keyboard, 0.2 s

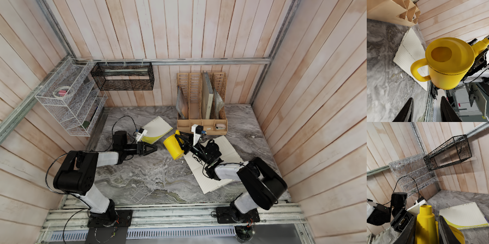R -29 636 443, -78 -18 60, 50 40 77, 30. L -161 748 431, 99 13 11, 16 -93 -34, 38. Camera 879, -1 77 64, 100 1 0

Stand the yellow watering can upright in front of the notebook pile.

R> f1 x30
